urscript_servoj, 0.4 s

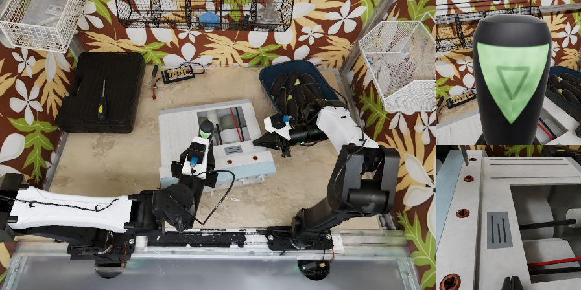R joints -5 90 61 -74 -67 -106, 245 -171 180, -2 93 -37, 100 3 3, 0. L joints -88 76 49 26 -73 4, 173 -16 311, 96 -26 -2, -26 -96 -9, 29. Camera -113 -36 834, 48 -2 -88, -2 -100 1
servoj([-0.0923, 1.5648, 1.0652, -1.2988, -1.1753, -1.8560]) # right
rq_move(255) # right
servoj([-1.5409, 1.3255, 0.8625, 0.4461, -1.2819, 0.0613]) # left
rq_move(175) # left

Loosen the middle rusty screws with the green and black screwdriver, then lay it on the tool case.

servoj([-0.0918, 1.5703, 1.0394, -1.2893, -1.1048, -1.8552]) # right
servoj([-1.3286, 1.2026, 0.8839, 0.3261, -0.5380, 0.0221]) # left
rq_move(255) # left
